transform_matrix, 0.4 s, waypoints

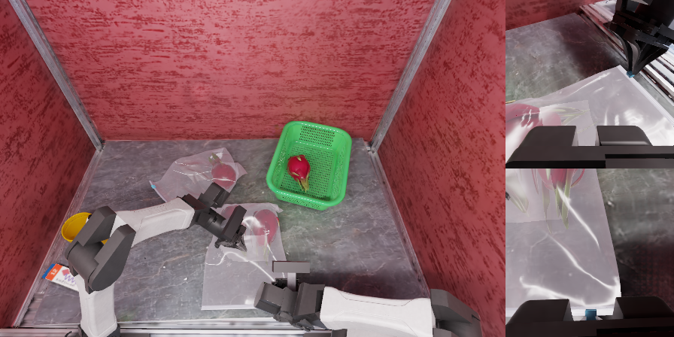R 89 -151 20, 48 8 -87, 2 -100 -9, 10. L 254 -41 50, -31 -77 -55, -91 41 -6, 0. Camera -119 -61 886, 64 -1 -77, 0 -100 1
right matrix: 0.879 0.017 0.477 0.089 -0.027 -0.996 0.084 -0.151 0.477 -0.087 -0.875 0.020; gripper: 0.010
left matrix: -0.278 -0.908 -0.313 0.254 -0.482 0.414 -0.772 -0.041 0.831 -0.064 -0.552 0.050; gripper: 0.000

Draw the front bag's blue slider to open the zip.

right matrix: 0.872 0.018 0.489 0.093 -0.012 -0.998 0.058 -0.170 0.489 -0.057 -0.870 0.019; gripper: 0.000
left matrix: -0.247 -0.925 -0.290 0.255 -0.573 0.381 -0.726 -0.024 0.782 -0.013 -0.624 0.025
